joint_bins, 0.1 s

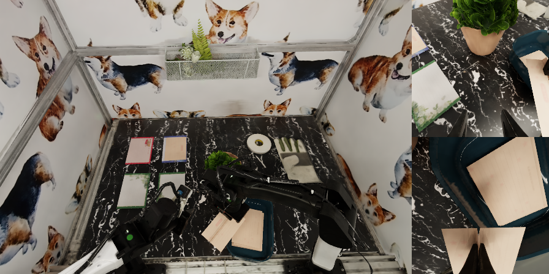R joints 58 103 83 -71 -1 102, 165 -22 113, -3 -1 -100, -67 -74 3, 2. L joints -51 37 26 -28 -10 -9, 181 131 149, 62 -48 -62, -61 -79 1, 41. Camera -121 66 894, 64 -1 -77, -2 -100 -1

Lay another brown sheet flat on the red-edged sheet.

128 128 128 128 128 128 0 111 131 130 126 119 120 116
